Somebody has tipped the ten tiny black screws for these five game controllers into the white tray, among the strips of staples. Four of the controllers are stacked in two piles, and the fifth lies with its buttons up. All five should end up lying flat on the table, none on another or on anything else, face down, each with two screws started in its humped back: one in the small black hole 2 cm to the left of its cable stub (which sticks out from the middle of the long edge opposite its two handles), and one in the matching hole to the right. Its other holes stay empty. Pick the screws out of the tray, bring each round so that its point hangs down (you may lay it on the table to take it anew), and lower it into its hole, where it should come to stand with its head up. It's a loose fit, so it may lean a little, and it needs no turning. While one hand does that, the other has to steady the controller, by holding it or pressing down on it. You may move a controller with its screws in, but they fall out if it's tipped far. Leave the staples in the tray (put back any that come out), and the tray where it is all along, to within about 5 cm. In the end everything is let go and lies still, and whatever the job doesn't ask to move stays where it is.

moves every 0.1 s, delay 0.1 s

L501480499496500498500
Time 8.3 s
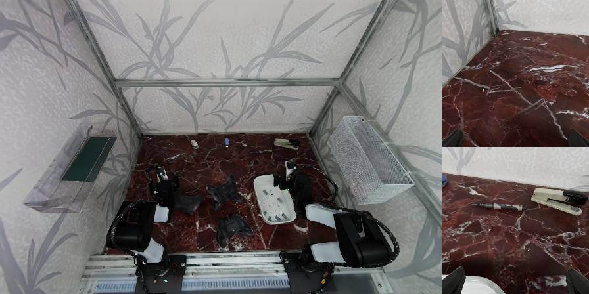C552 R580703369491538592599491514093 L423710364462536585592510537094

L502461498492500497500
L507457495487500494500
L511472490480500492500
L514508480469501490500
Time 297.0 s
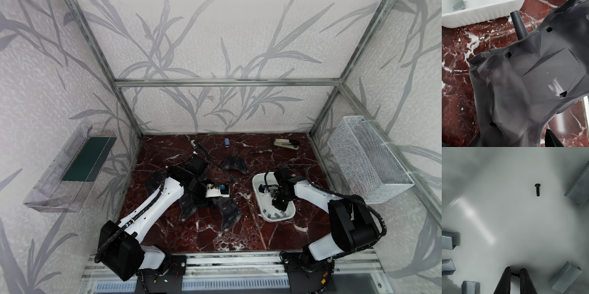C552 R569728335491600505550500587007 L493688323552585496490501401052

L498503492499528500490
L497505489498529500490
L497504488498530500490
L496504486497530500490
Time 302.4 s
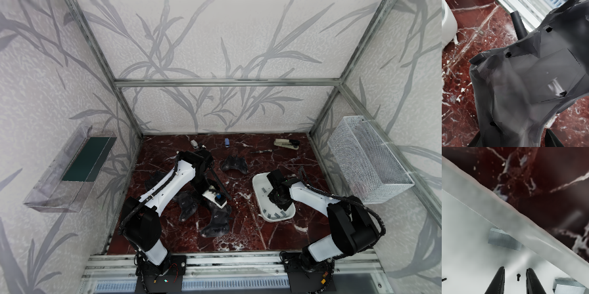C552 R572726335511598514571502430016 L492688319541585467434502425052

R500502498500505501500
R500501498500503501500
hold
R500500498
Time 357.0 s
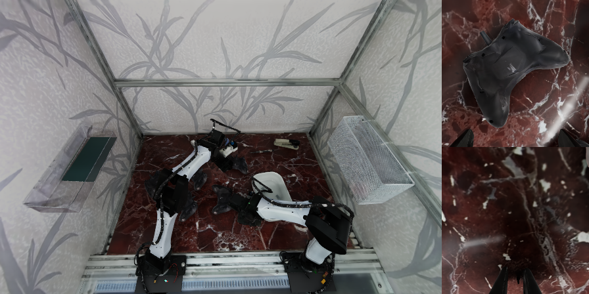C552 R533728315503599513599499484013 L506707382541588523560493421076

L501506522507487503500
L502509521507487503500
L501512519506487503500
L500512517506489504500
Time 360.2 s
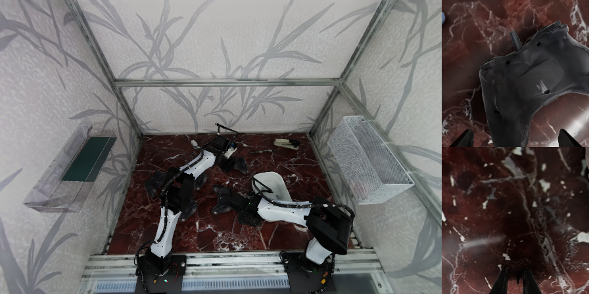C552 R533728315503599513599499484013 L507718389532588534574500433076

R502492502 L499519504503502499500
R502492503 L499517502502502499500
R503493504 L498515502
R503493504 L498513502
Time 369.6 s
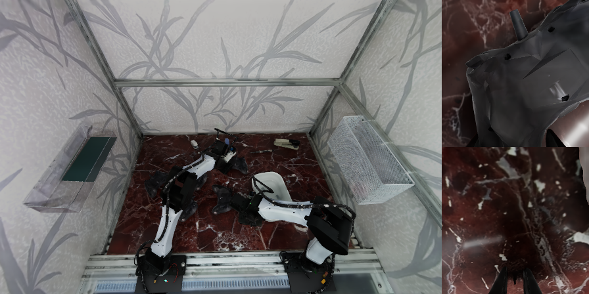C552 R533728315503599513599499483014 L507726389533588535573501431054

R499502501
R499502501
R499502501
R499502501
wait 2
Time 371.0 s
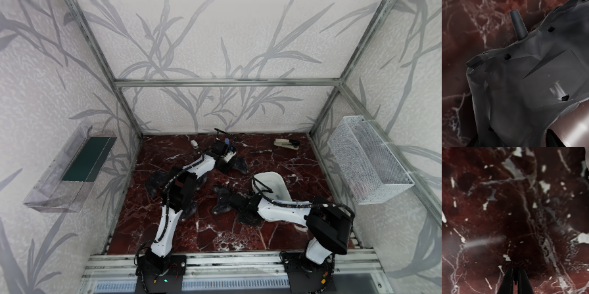C552 R533728315502599513599500483003 L507726389533588535573501431054

R503500499
R504500499
R504500498
R504500498
R503500499
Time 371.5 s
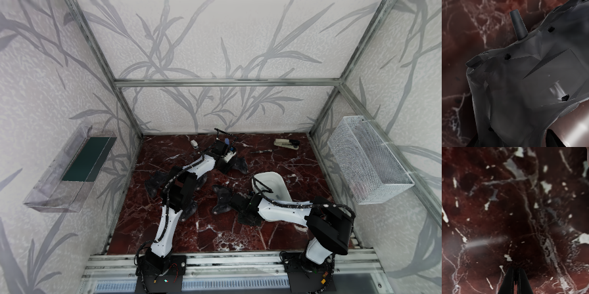C552 R532728315502599514599501484002 L507726389533588535573501431054

R503493499
R502487499
R502487499
R500487501
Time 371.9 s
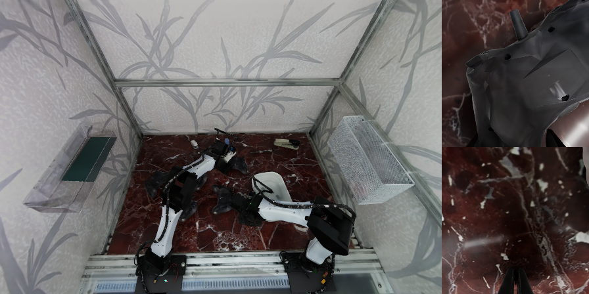C552 R534728315503599513599499484002 L507726389533588535573501431054

R496487504
R493487505502500503499
R492487506503500503499
R491487507503501504499
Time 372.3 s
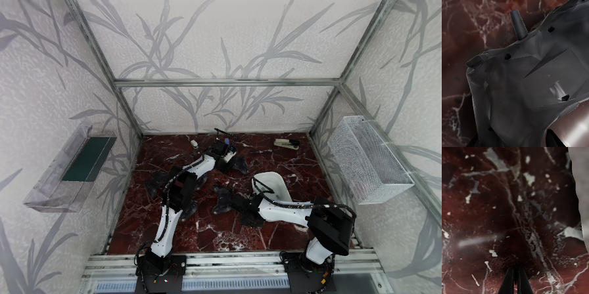C552 R535728314506599511599496484002 L507726389533588535573501431054

R491488507503501504499
R492491506502501503499
R496496503
hold
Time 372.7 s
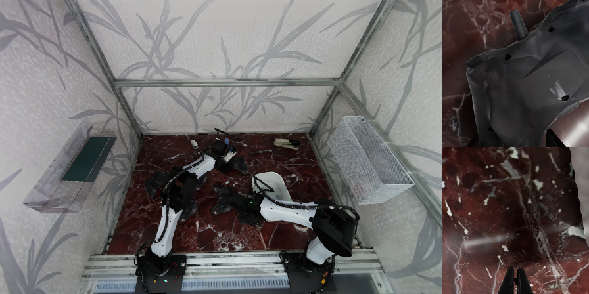C552 R533725315502599513599500484002 L507726389533588535573501431054

hold
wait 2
R500478501501499500499 L500478500
R500455501502498501499 L500457500500502500490
R498439499506493504499 L501436500
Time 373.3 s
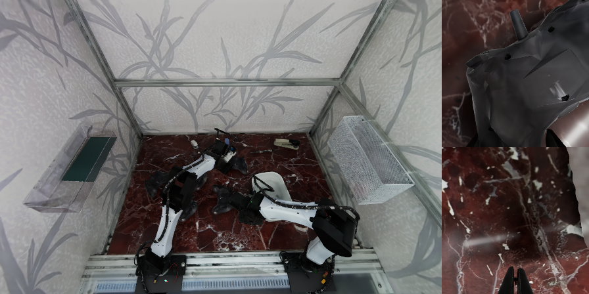C552 R533723315503599513599500484002 L507725389532588535573500431054

R499436496510489506499 L501422501502503499490
R503455491510487504499 L500427496501504499490
R504473491510486502499 L497442490498505500490
R502483494510487502499 L495460485495506501490
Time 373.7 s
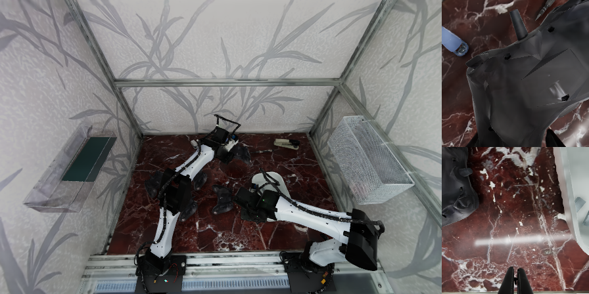C552 R531703314492597523599510492002 L508701392535585539571503430054

R499486495512485504499 L492476472493513502490
R497486494514483506499 L490483462494519501490
R493485495517481509499 L490491453495525501490
R490484497518480511499 L491495450496527499490
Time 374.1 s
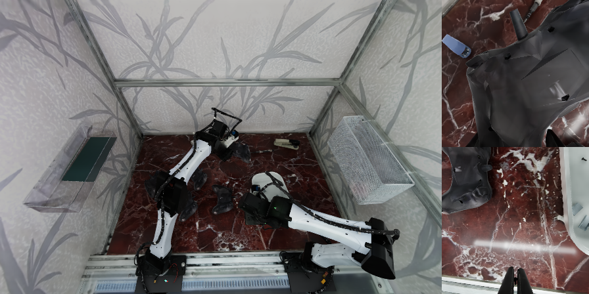C552 R532697311483594531599515508002 L506691387537587534564503423054

R487485499519480512499 L494499451497529498490
R485485499519481512499 L496503453497530498490
R483485499520481512499 L496505453497530497490
R482483499520480513499 L496505452497530497490
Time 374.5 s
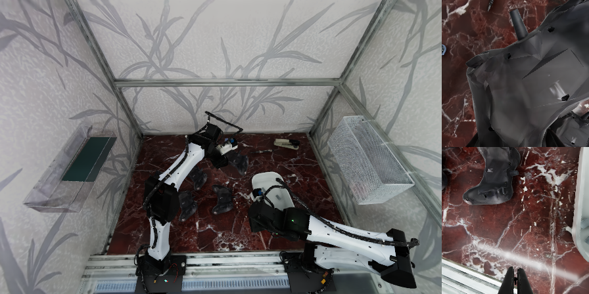C552 R531693308467586540593523529002 L502688373543587523543503410054

R482482499520480514499 L495504450497530497490
R481480499520480514499 L496503450497530496490
R480479497520480515499 L496503448496530496490
R479478497521480515499 L495505447495530496490
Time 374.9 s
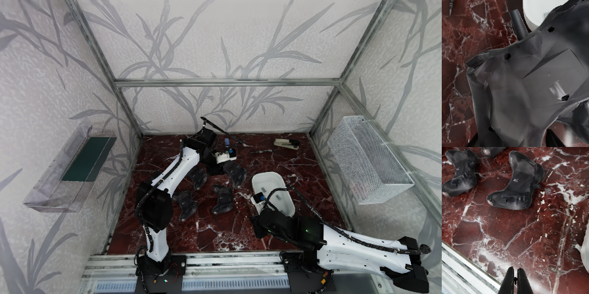C552 R530690306450574545583526550002 L500688362548587513518505402054

R479478495520480516499 L494506446494530497490
R478476494520479516499 L493506445493530497490
R477475492520478517499 L493506444492530497490
R476473491520477517499 L492506442491530497490
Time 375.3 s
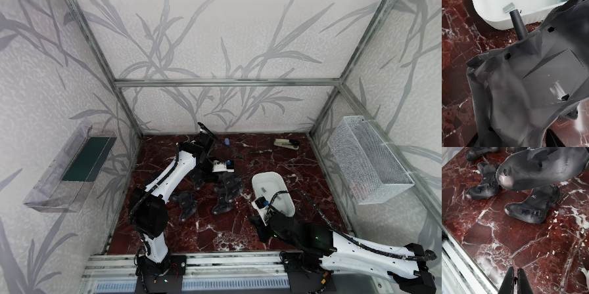C552 R528687305435561546570524567002 L497687350549587502491507401054

R477472490520477517499 L492506440491530497490
R477470490520477518499 L492506438490530497490
R478470490520477518499 L493505437490530497490
R478470489520477518499 L493504437489529498490
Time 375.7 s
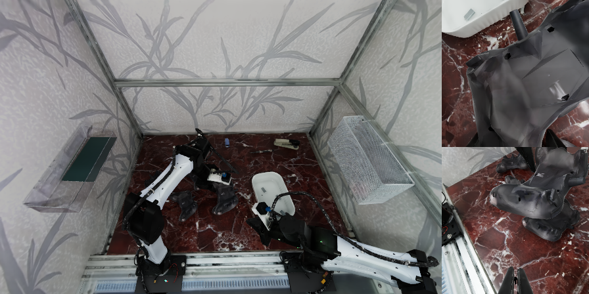C552 R525683302421546540553519582002 L494687339547588491465510407054

R481472491516482516499 L497505448488522498490
R482472491516483516499 L496505450487520498490
R483474491515484515499 L496505453487518498490
R485475492515485515499 L495505452486517499490
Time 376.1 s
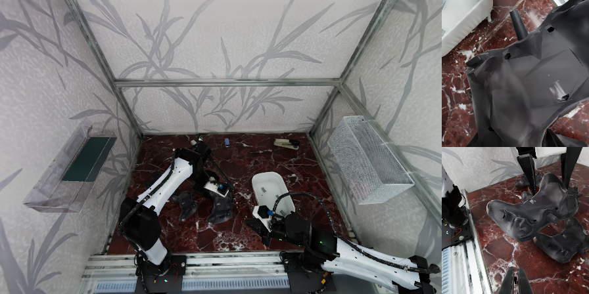C552 R522680300412534533539513591002 L492687330544588483446512417054

R487476492513487513499 L496504456486514499490
R485478494512488513499 L497504464485509500490
R483481495511489512499 L498505470485505500490
R483485497510490511499 L500505473485503500490
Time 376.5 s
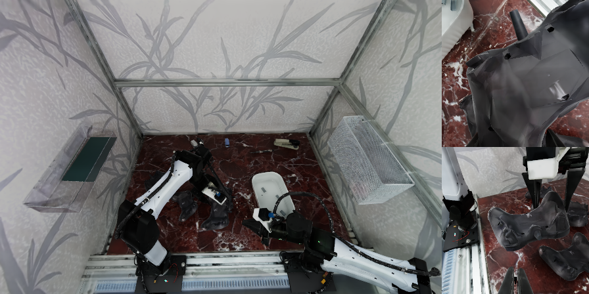C552 R519677299407526526529508595002 L491687325542588479436512424054

R484486497510491511499 L500505473485502500490
R485483497510492512499 L500505474485502501490
R485482497510492512499 L500505474485502501490
R487482497509492512499 L500504477486501500490
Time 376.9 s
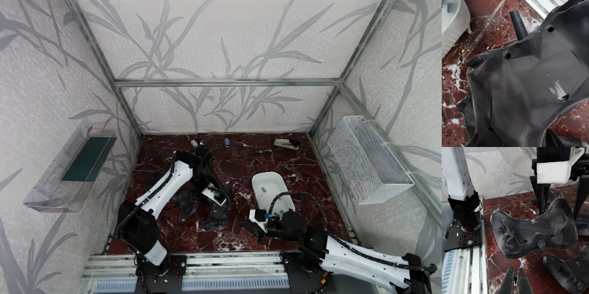C552 R516678299405523521523505597002 L491687323542588477435511425054

R490482497508494511499 L499503482488500500490
R494483497507495509499 L499503488491500501490
R496483497507496509499 L499502494494500501490
R497484497506497508500 L500503498497500501490
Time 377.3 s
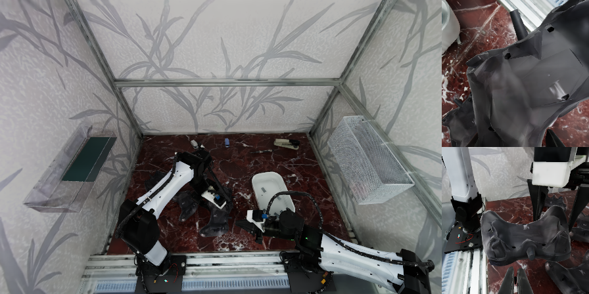C552 R513678299404521519520503598002 L492687318542585468435504425054

R497485498505497508499 L500502501
R497487498505497507500
R498488498504498506499
R498489499504498505499
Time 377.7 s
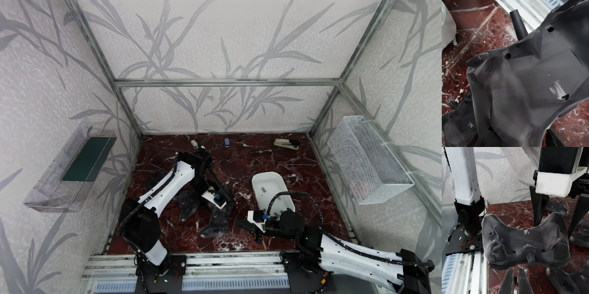C552 R513677298403518517518502598002 L492688318542584466434502424054

R498491500503499504500
R499494500502500503499
R500498501
hold
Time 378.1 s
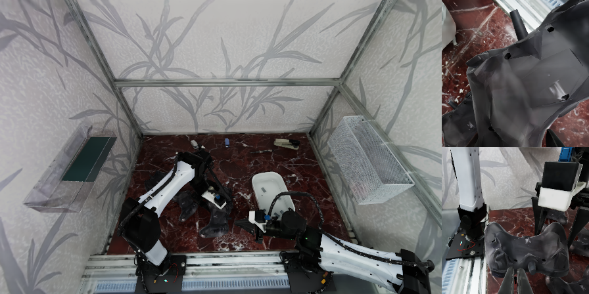C552 R512674298402513516517500599002 L492688318542584466434502424054

hold
hold
R493492503501501503499
R487483506503502508499
R482483506503501508500
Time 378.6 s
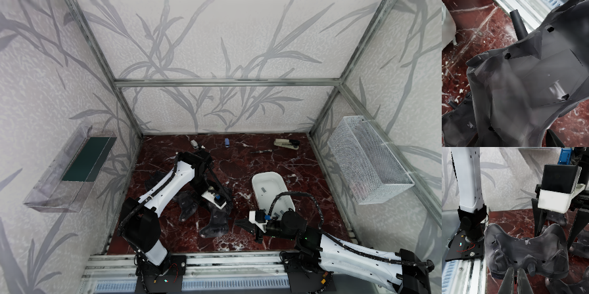C552 R512674298402511517517499599002 L492688318542584466434502424054

R480484506503501507500
R482488504501500505499
R485485503501500504499
R487485502500500503499
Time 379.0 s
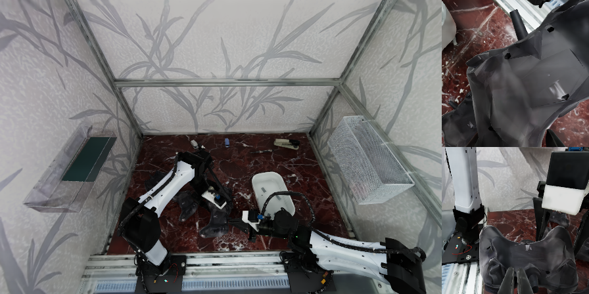C552 R507677300402512516516499599002 L492688318542584466434502425054

R489487501
R491490501
R493493502499501501499
R494495502
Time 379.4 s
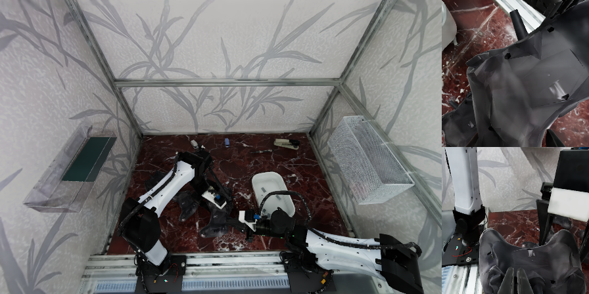C552 R504677299402512515515499599002 L492688318542584466434503425054

R495497502498501500499
R495497502
R496497502
R496496502
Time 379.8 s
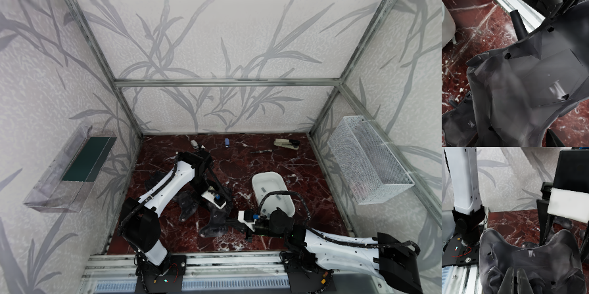C552 R504677299402512515515499599002 L491688318541585467434503425054

R496496502
R497496502
R497496502
R497496501
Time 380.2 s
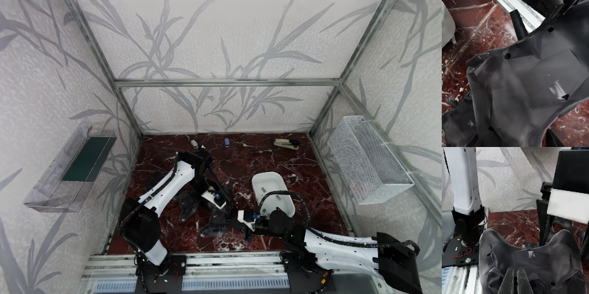C552 R504677300402512515515499599002 L491688318541585467434503425054

R498497501
hold
hold
hold
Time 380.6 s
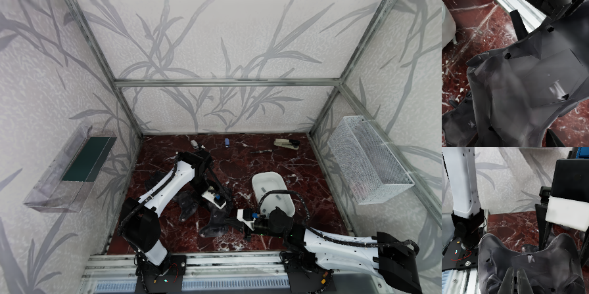C552 R503676300402511516516500599002 L491688318541585467434503425054

hold
hold
hold
hold
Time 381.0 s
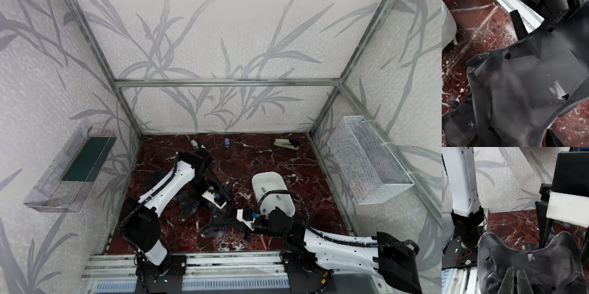C552 R503677300402512516516501599002 L492688318542585467434503425054

R500501500
R499503500500500499499
R499504500
R500504500500500498499
R500504499
R500504499
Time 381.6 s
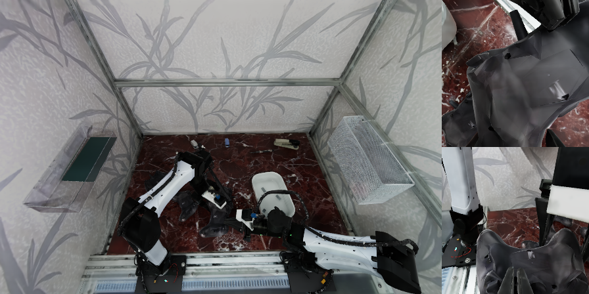C552 R503678300402514516516501599002 L492688318542585467434503425054

R500503499
R500503499
R500503499
R500503499
R500503499
R501503499
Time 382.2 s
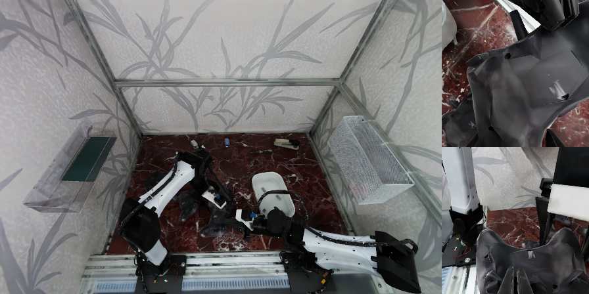C552 R503678300402514516516501599002 L492688318542585467434503425054

R501503499
R501503499
R501503500
R501503500
R501503500
R501503500
R501503500
R502500499
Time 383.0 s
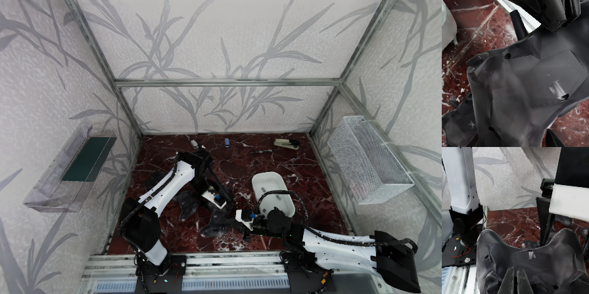C552 R503678300402514516516500599002 L492688318542585467434503425054

R502497499500500501499
R502498500
R502500499500500500499
R502501500
R502503500499500499499
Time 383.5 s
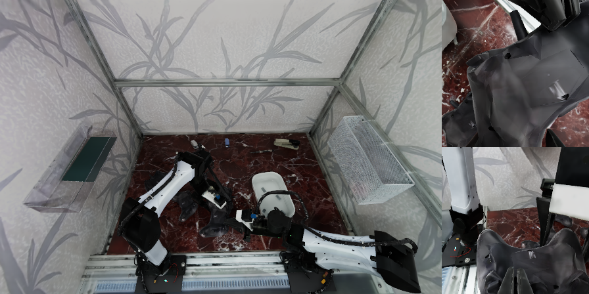C552 R503678300402513516516500599002 L492688318542585467434503425054

R502502500
R502502499
R502502499
R502502499
R502502499
R501502499
R501502499
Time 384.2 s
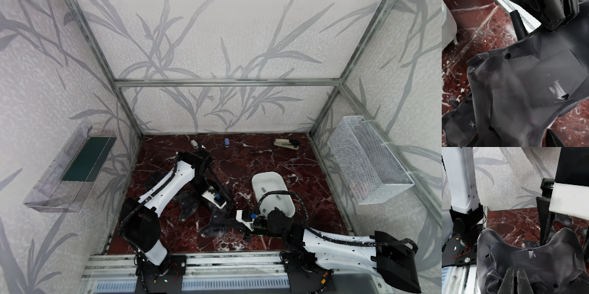C552 R503678300402513516516500599002 L492688318542585467434503425054

hold
hold
hold
hold
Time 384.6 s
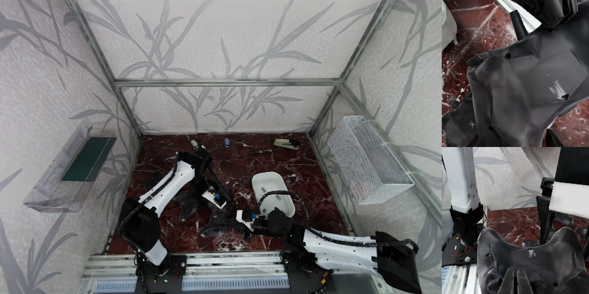C552 R503678300402514516516500599002 L492688318542585467434503425054

R500502500503499499499
R500501500506499498499
R500501500506499498499
R500501500504499499499
R500501500502500499514
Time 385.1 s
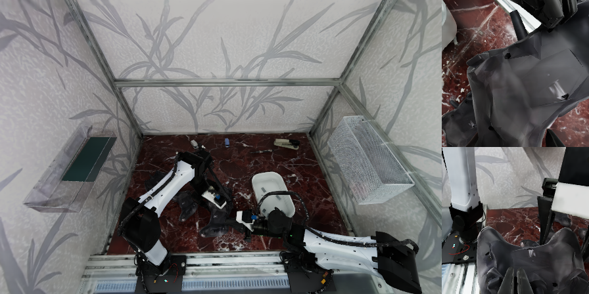C552 R503678300402514516516497599002 L492688318542585467434503425054

R499501500502500499508
R499501500501500499505
R499502499
hold
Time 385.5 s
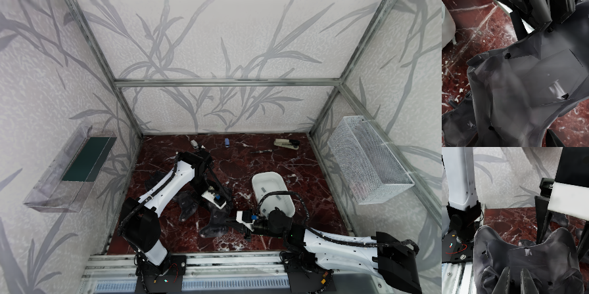C552 R503678300403514517517495598009 L491688318541585466434502425054

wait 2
R499500499
hold
R499495499501499501500
R500490500501499503500
R504487499502500504500
R507484499503500506500
R520482497503500506500
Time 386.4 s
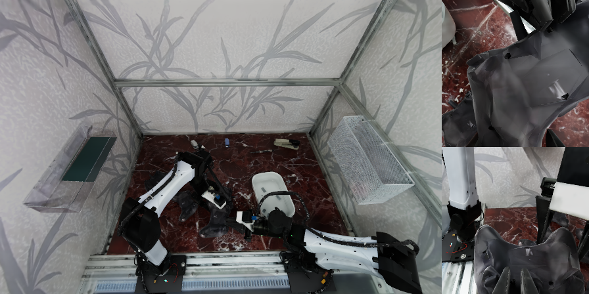C552 R504678300402514517516495599009 L491688318541585466434502425054

R532481495502500505500
R535490508500502499500
R532502521498503492500
R523515525496503487500
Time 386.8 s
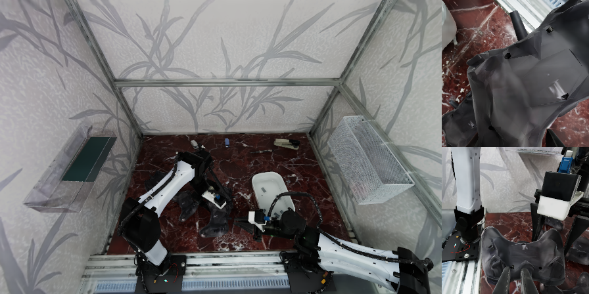C552 R513674301402511519518494598009 L492688318542585467434503425054

R521517524494501484500
R521510523496499485500
R520505522497499487500
R521505523497499487506
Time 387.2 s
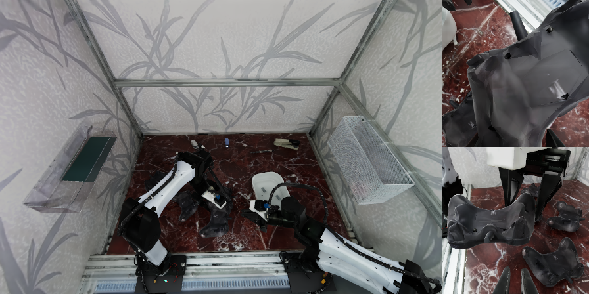C552 R521682311408531523524498597009 L492688318542585467434503425054

R522508523497498486506
R520507522498498487500
R521508523498499487500
R522509523498498486500
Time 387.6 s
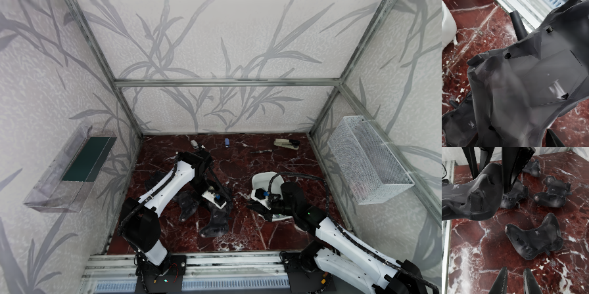C552 R528687320415548523527500596014 L492688318542585467434503425054

R520507522498499488500
R522507525498499487505
R523509525498499486505
R522508526498500487500
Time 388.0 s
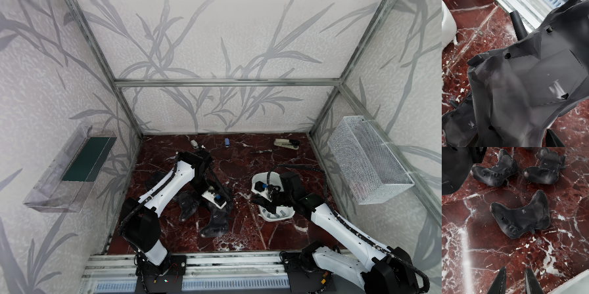C552 R535692328424562521528501596017 L492688318542585467434503425054

R524509527498501485500
R526511528498502484500
R526510528498502484500
R527516528498502484506
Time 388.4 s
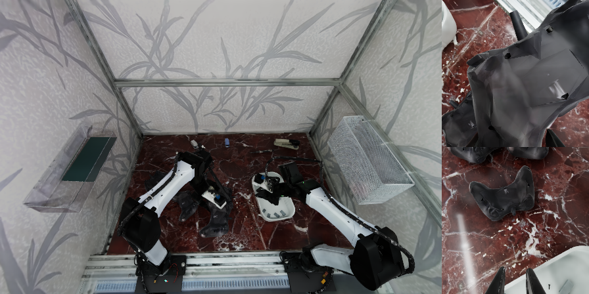C552 R541696337435573519530502596018 L492688318542585467434503425054

R527520527497502483506
R526521527498503483500
R522527522498503485500
R518532517500503488500
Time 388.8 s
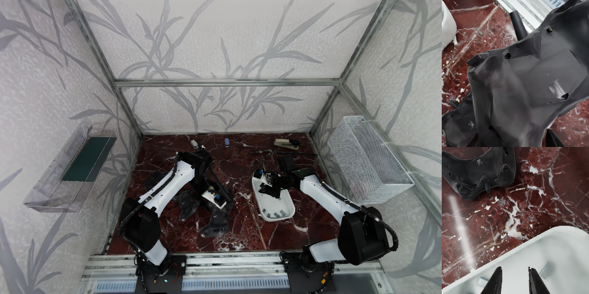C552 R547704345448584516532502595024 L492688318542585467434503425054

R515535514500502490500
R512526513502502493500
R509524510502502494500
R506521508503502496500
